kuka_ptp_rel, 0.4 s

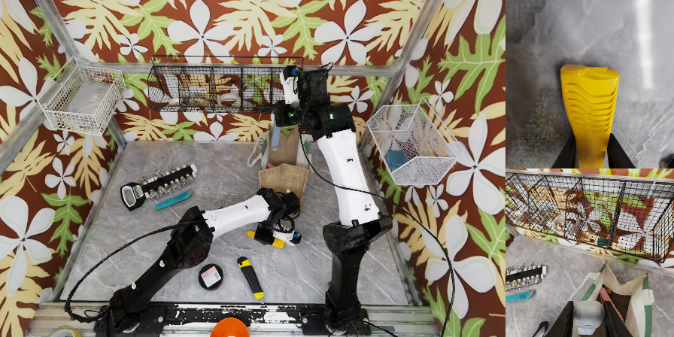R joints 17 113 144 -63 -5 3, 476 -134 415, 78 33 -54, 33 -94 -10, 26. L joints -58 145 128 -74 -1 50, 258 -102 14, -1 4 -100, -95 31 2, 27. Camera -120 -56 886, 63 0 -78, 1 -100 0

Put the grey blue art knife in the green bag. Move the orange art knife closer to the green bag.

R: PTP_REL {A1 -0.07, A2 -0.56, A3 -1.01, A4 0.64, A5 -0.08, A6 -0.15}
R: GRIP(0.0)
L: PTP_REL {A1 -0.02, A2 -0.32, A3 -0.64, A4 0.36, A5 -0.04, A6 0.01}
L: GRIP(0.0)
